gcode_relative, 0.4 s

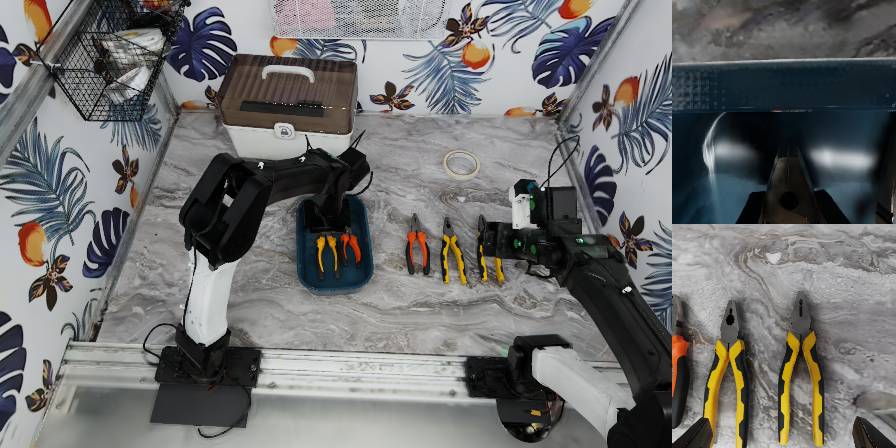R 250 -279 126, 59 7 -81, 1 -100 -8, 78. L 318 92 25, 10 9 -99, 13 -99 -8, 24. Camera -183 35 834, 54 3 -84, 4 -100 -1

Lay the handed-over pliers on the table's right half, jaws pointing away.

T1 G91 G1 X-3.5 Y39.7 Z15.5 A18.6 B2.3 C2.8 S84.1
T2 G91 G1 X-2.2 Y-9.5 Z68.5 A-9.3 B-8.0 C-1.0 S0.0
